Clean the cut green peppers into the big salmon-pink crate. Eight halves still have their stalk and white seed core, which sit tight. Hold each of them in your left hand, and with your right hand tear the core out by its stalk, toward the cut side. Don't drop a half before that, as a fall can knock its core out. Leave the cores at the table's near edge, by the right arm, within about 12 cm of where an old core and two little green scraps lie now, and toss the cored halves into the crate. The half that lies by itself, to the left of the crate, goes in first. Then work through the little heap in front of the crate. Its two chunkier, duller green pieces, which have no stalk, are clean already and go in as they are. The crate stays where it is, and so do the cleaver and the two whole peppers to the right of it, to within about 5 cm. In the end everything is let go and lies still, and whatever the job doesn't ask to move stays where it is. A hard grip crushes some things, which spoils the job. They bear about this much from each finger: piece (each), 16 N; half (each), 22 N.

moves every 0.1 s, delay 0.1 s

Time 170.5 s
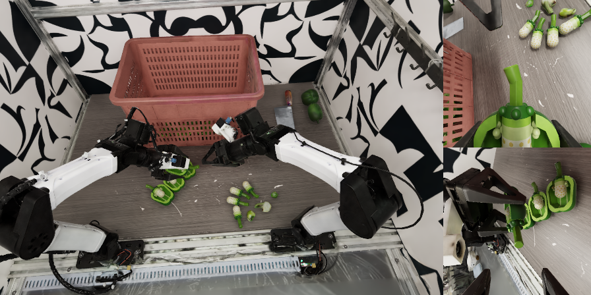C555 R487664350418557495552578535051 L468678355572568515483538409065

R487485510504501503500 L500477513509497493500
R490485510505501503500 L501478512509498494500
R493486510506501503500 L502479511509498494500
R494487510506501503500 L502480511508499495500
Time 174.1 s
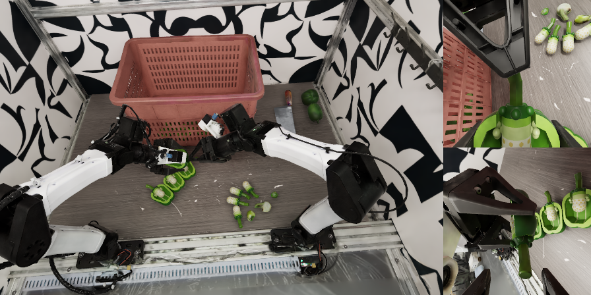C555 R477663352417555493548578539051 L468672358576561523488547412065

R492513503
R493513503
R493513503
R492514503
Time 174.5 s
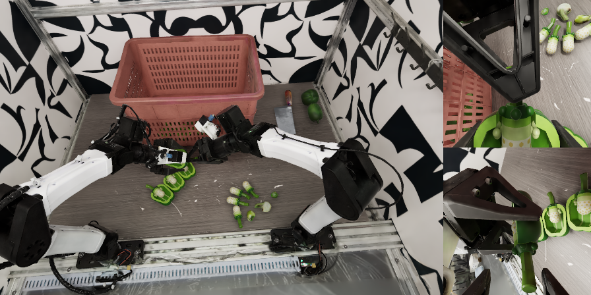C555 R474664352416554493547579540051 L468672358576561523488547412065

R492515503
R495514503
R497512503
R499510503
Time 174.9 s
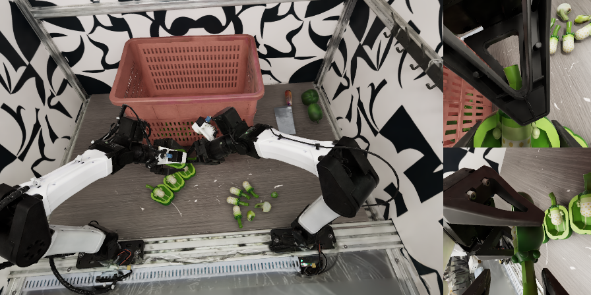C555 R472665352416554493547579540051 L468672358576561523488547412065

R500511502
R500511502
R500511502
R500511501
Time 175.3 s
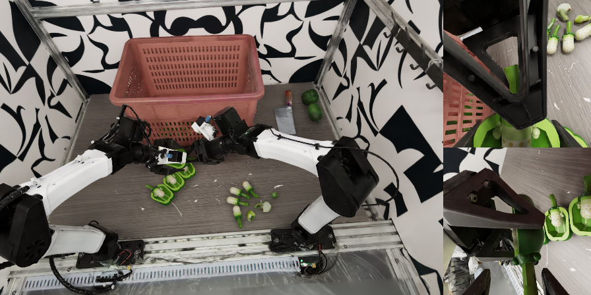C555 R471665352416554493548578540051 L468672358576561523488547412065

R501509500
R502507499
R501504498
R501502499
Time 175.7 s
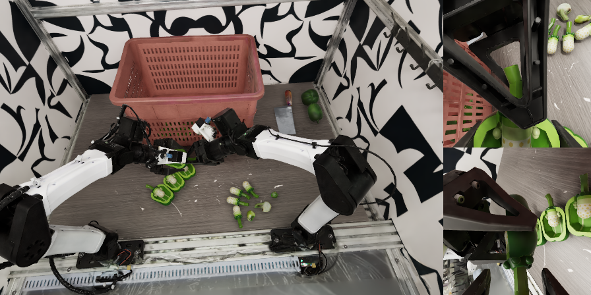C555 R472668352417555493549578539051 L468672358576561523488547412065

hold
hold
R500500500500500500460
R500500500500500500460
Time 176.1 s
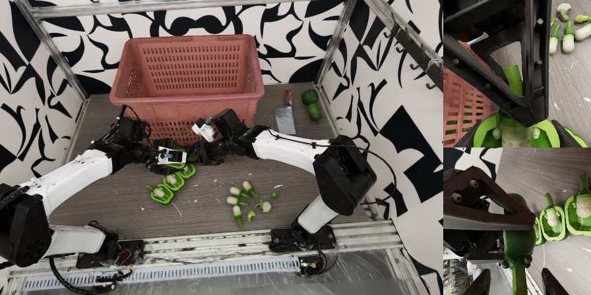C555 R472668352417555493549578539033 L468672358576561523488547412065

R500500500500500500467
R500499499500500500487
R500499500500500500490
R500499500500500500490
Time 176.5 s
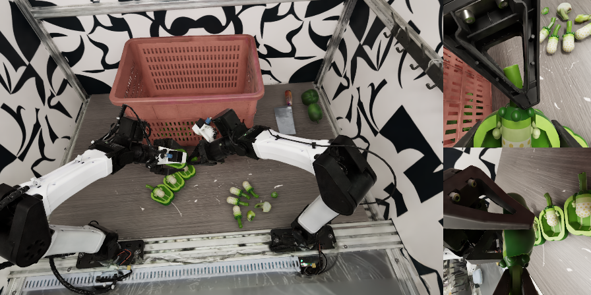C555 R472668352417555494549578539011 L468672358575562523488547412065

R500499500500500500490
R499497498493499506490
R499494497487499511490
R498492496481497516490
R497488494478496520490
R497485493476494521490
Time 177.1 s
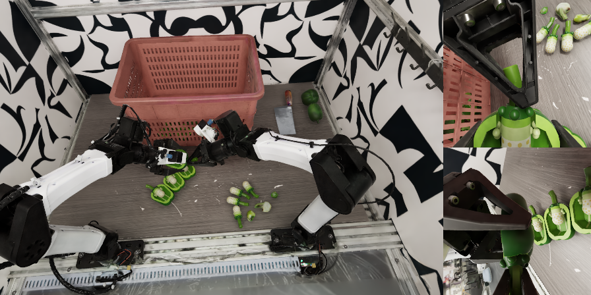C555 R472668352412546488542586528011 L467672358575562522488546412065

R497482492475493522490 L501498501
R496479492474491522490 L501497502
R496477491476490523490 L502497502
R497478492484491518490 L502497501
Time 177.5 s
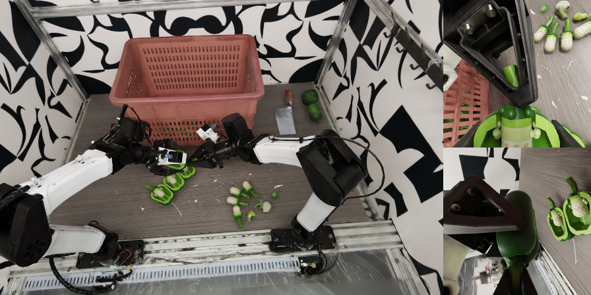C555 R471668352407529479528596507011 L467673358575563522488545412065

R499479493492492512490 L502497500
R500480492498493508490 L501498500
R501484494500494506490
R502488495501495505490
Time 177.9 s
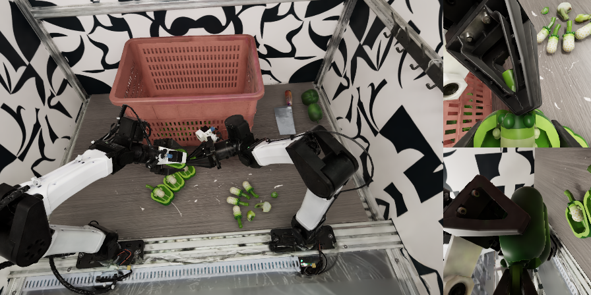C555 R470665351405517474519598497011 L468672358576561523488547412065

R502490495501495504490
R502493496501496503490
R501496499 L499501499
R500498501 L499502498
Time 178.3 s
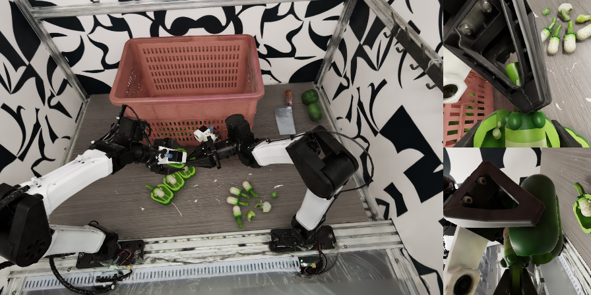C555 R470663349406514468515599497011 L468672359576561523488548413065

R500499502 L499501498
R499499503 L499501498
R499500503 L499502499
R499500503 L499501499
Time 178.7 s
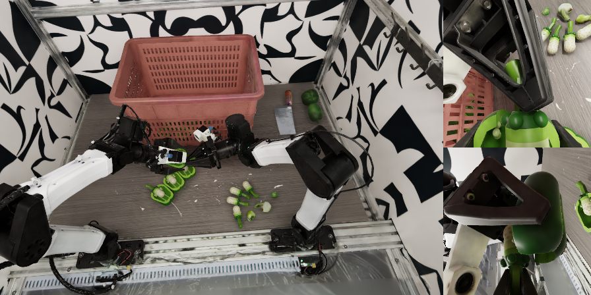C555 R470663349406513468515599498011 L468672359576561523488547413065

R499500503
R499500503
R499500503
R500500503
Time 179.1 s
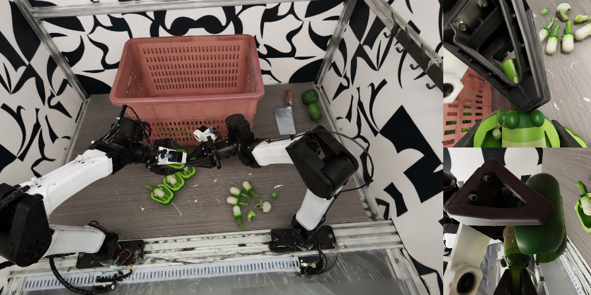C555 R470663349406513468515599498011 L468672358576562522488546412065

R499500502
R499500502
R500499502
hold
hold
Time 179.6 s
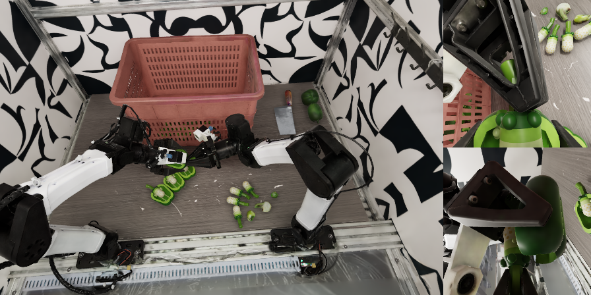C555 R470663349406514469515599498011 L468672358576562522488546412065

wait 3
R512496496506499498490
R524493492512498496490
R536490488519496494490
R543489483523493493490
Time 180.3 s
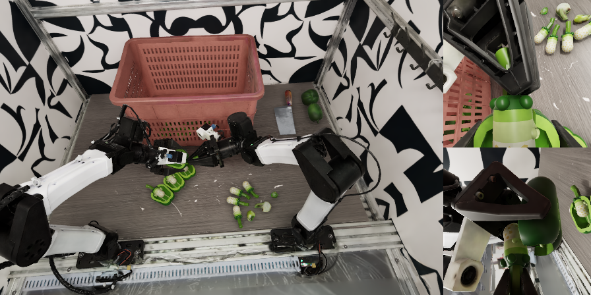C555 R475660350406519472517598509011 L468672358576562522488546412065

R533499482515492493490
R531516480510496487490 L498486504500498500500
R530529480506500482490 L497473507500496501500
R531530484507504481490 L495461510500494501500
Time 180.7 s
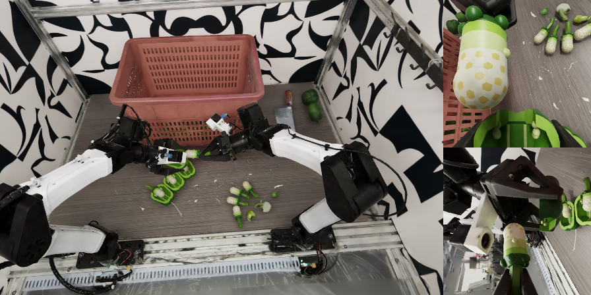C555 R483657349408529475522593528011 L468671358575562522488546412065

R529526489508505482490 L492456510499492501500
R527526491507506483490 L489458508497490502500
R526529492506506482490 L488459507496489502500
R527531492505506482490 L488460507496489502500
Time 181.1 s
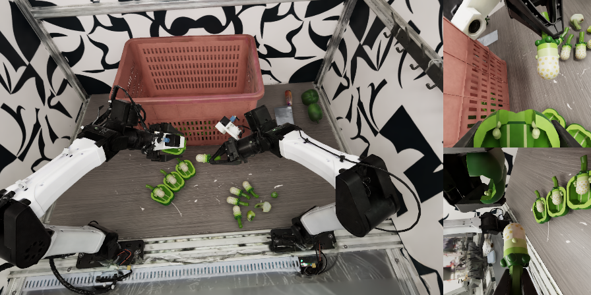C555 R491661349412545486537585538011 L467656363574561528493549413065

R527532492505506482490 L487461507495489502500
R527532492504506482490 L487461508495489503500
R527532491504506482490 L487463508494489503500
R527530492505507482490 L488467509493489503500
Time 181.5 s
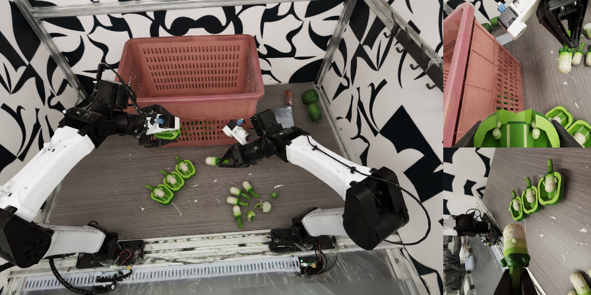C555 R498667349420560499553572545011 L465637366572560536500551414065

R521525492502505487490 L490485506493491503500
R520525493502505487490 L490486507493491503500
R521527493502505486490 L489482509493490503500
R524529492503505484490 L489470515494489502500
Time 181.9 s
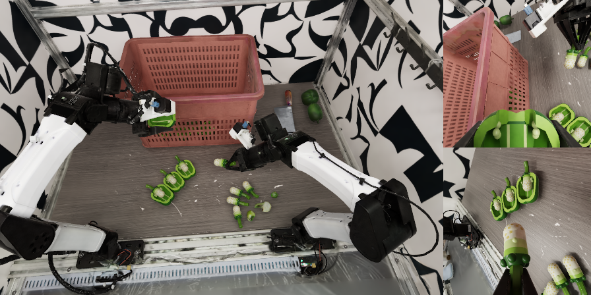C555 R503670350427567508562563547011 L463629368569562538504549413065

R526529492504506483490 L487466521496488502500
R526528492505506482490 L485471523495487502500
R525530492505505482490 L485477526494486502500
R526530492504505481490 L484489532493485502500
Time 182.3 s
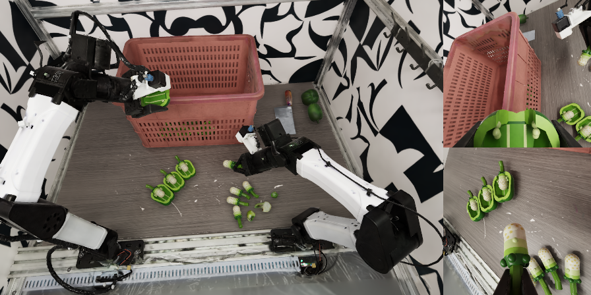C555 R511675350439576521574547548011 L460613376565561546513550414065

R527530493504506481490 L483497538493485502500
R527529493504506481490 L482503542494485502500
R527529493505506481490 L483511544495485501500
R527529494505506481490 L484517544496486501500
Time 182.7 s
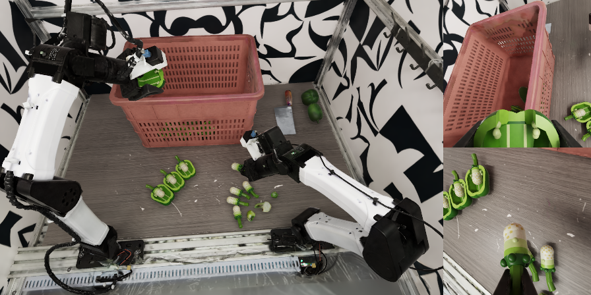C555 R517680350451582529582532547011 L456611386559563551522548415065

R528529494505507480490 L485519544497487500500
R527528495505507480490 L486518548500488500500
R527528495505508480490 L487518550502488499500
R527527496505508481490 L488519550503489499500
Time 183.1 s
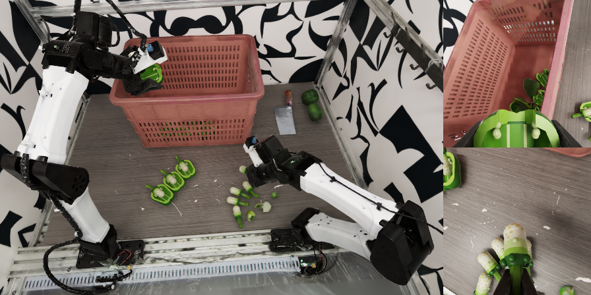C555 R523685350466586539588514546011 L452618397553566553530543415065

R522522496503508486490 L491512538504491499500
R518525497502507490490 L491516538503491499500
R515529497500506494490 L490521541502491499500
R513534497500504495490 L488524545501490499500
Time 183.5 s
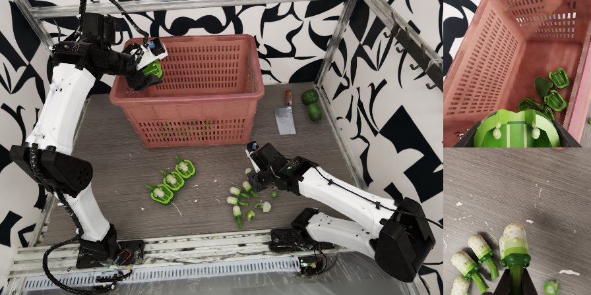C555 R528691350479587544590500543011 L449621408550564559536546419065

R509527498500504497490 L489524539500491499500
R505525499501503499505 L492516527500493500500
R503525498 L495505515502495499500
R504528496 L496500510503496499500
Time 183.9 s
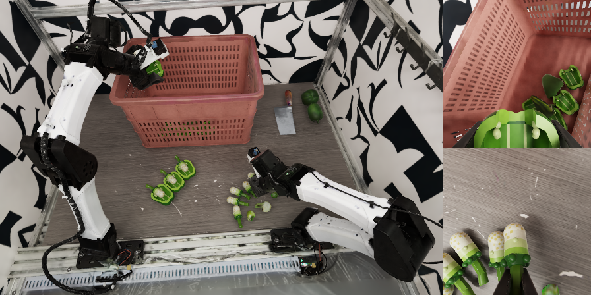C555 R529697350481587545591498542011 L447628416547565560540544420065

R504524496 L496500509502497499500
R503519496 L496501507501497500500
R502516496 L496501506501497500500
R503517494 L496501506501497500500
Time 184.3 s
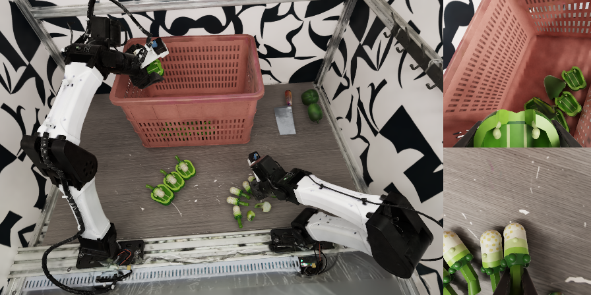C555 R530702349481587545591498542011 L447627416546565561541545421065

R503517493 L497501505
R504518493 L498502503
R505518492498503499500 L499503501
R506519490497502499500 L500503500
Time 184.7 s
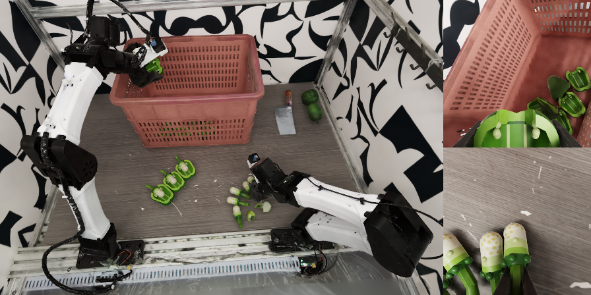C555 R529703349480586547591498542011 L446627418545564563543546422065

R507518489496502498500 L500503500
R508518488495502497500
R508518487495502497514 L500500500500500500528
R508518487495502497508 L500500500500500500528
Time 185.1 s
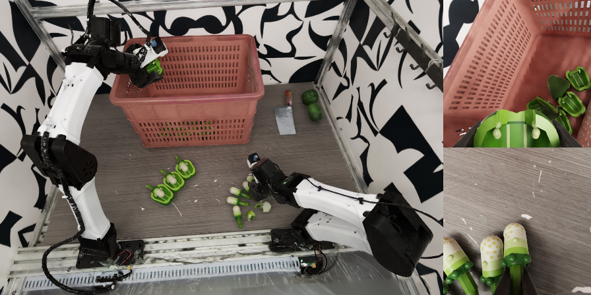C555 R529704350479585548591498542013 L446627418545564563543546422071

R508517487495502497500 L500501499500500500517
R505512490495501499500 L500502499
R503507493497501500500 L500502498
R503507493497500499500 L500499498
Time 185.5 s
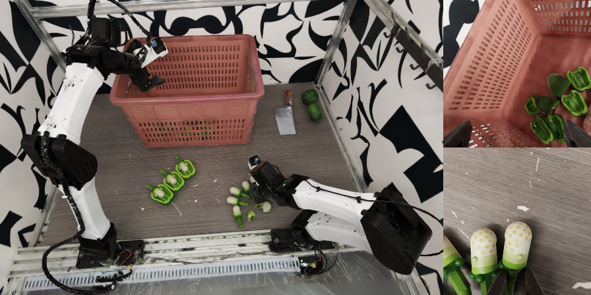C555 R530706349482586548592497540019 L446628418545564563543546422092

R503507493497500499500 L500498498
R503507493497500499500 L500499498
R503507493497500499500 L500498498
R503507493497500499500 L500499498
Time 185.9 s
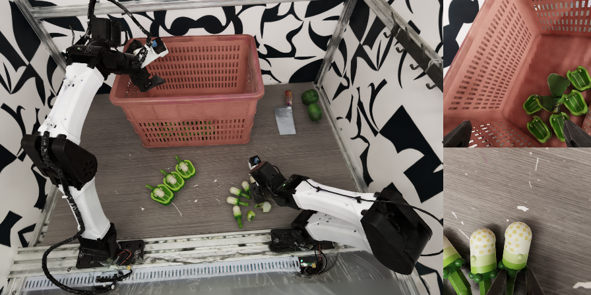C555 R530706349482586548592497539019 L446628418545564563543546422092

R503507493497499499500 L500499498
R503507493497499499500 L500499498
R503507493497499499500 L500498499
R503507493497499499500 L500497499
